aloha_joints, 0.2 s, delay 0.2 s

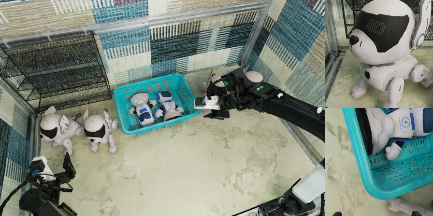R joints 18 97 80 -37 -14 -58, 412 -134 157, 45 40 -80, 89 -27 37, 59. L joints 37 107 33 68 41 3, 406 469 118, 99 -7 -10, -7 -100 2, 91. Camera 35 182 823, 54 -19 -82, -32 -95 1
[0.643, 1.875, 0.583, 1.182, 0.718, 0.047, 0.99, 0.307, 1.693, 1.393, -0.649, -0.249, -1.013, 0.64]

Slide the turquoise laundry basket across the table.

[0.643, 1.875, 0.583, 1.182, 0.718, 0.047, 1.00, 0.407, 1.906, 1.737, -1.009, -0.144, -1.079, 0.64]
